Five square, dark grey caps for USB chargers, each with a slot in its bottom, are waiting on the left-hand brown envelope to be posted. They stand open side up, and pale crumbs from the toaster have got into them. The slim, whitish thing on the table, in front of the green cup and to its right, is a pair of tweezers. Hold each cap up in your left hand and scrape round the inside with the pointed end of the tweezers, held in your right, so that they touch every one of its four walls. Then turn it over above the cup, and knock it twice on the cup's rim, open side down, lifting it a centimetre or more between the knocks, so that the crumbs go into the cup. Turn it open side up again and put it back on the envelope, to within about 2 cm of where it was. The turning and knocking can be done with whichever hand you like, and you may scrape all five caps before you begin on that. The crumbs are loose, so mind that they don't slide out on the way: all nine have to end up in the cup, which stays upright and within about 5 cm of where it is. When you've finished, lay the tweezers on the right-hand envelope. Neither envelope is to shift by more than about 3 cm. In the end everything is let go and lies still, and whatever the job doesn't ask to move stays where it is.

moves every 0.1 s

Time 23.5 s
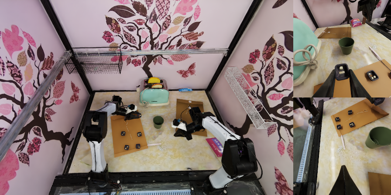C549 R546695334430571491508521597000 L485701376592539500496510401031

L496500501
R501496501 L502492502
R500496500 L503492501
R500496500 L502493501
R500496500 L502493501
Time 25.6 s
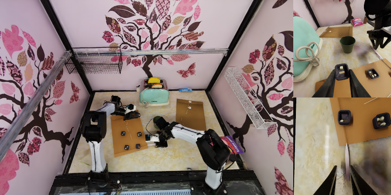C549 R516721329459591491494508600032 L484700377592539502497510401031

R492505512507498498500
R492506511507498497500
R493504508506498498500
R493502508505498500500
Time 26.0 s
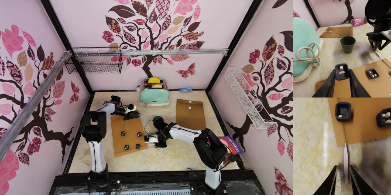C549 R516724329463593492493505600032 L484700377592539502497511401031

R493502509505499501500
R493504508504499502500
R494506507503499501500
R495507505503499501500
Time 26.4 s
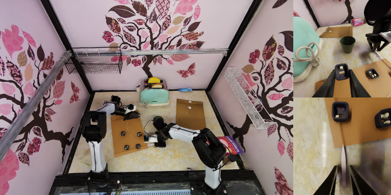C549 R515726331463593494493503600032 L484700377592539502497510401031

R496505503
R497502503
R497501502
R498501501
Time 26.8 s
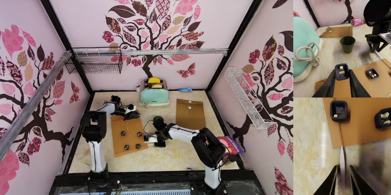C549 R514727331462593495493502600032 L484700377592539502497510401031

R498501501
R498501501
hold
hold
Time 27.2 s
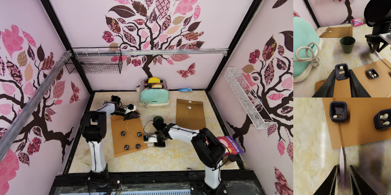C549 R514727332462592496493501600032 L484700377592539502497510401031

hold
hold
hold
R500501499499500500468
